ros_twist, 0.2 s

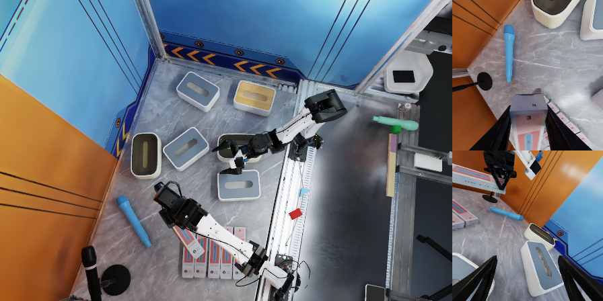R 338 -91 174, 87 48 -10, 46 -73 50, 93. L 465 143 216, 41 6 -91, -59 -75 -32, 47. Camera 250 190 1299, 6 -28 -96, -98 -20 0

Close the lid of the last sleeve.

right_twist: {linear: {x: 0.000, y: 0.000, z: 0.000}, angular: {x: 0.00, y: 0.00, z: 0.00}}
right_gripper: {position: 0.093}
left_twist: {linear: {x: 0.006, y: 0.079, z: -0.147}, angular: {x: 0.09, y: 0.53, z: -0.85}}
left_gripper: {position: 0.036}
